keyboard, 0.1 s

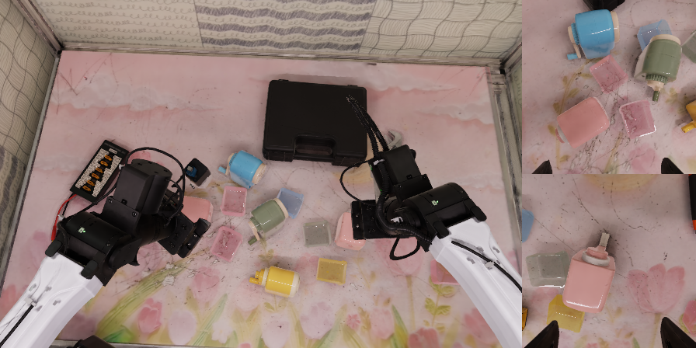R 219 763 194, -2 98 20, 100 1 6, 77. L -128 729 199, 34 86 38, 76 -2 -65, 77. Camera 911, 0 94 35, 100 0 0

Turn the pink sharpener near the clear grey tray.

R> a6 f7 w2 k2 e3 x1 L> d13 f2 s1 i1 e3 l1 x1
